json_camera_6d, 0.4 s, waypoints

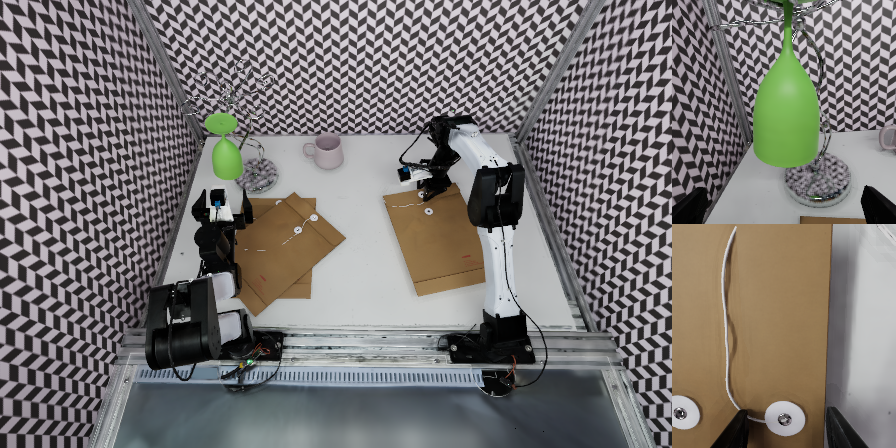R 270 -98 1057, -21 60 77, -20 -80 57, 47. L -286 -77 882, -12 -88 47, 98 -3 19, 94. Camera 895, -2 -53 -85
{"right": {"position": [0.270, -0.098, 1.057], "rotation": [-0.957, 0.031, -0.287, -0.197, -0.796, 0.572], "gripper": 0.047}, "left": {"position": [-0.286, -0.077, 0.882], "rotation": [0.146, -0.482, -0.864, 0.982, -0.034, 0.185], "gripper": 0.094}}

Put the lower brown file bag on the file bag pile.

{"right": {"position": [0.272, -0.100, 1.050], "rotation": [-0.961, 0.037, -0.275, -0.196, -0.793, 0.576], "gripper": 0.004}, "left": {"position": [-0.286, -0.076, 0.882], "rotation": [0.146, -0.484, -0.863, 0.982, -0.036, 0.186], "gripper": 0.094}}
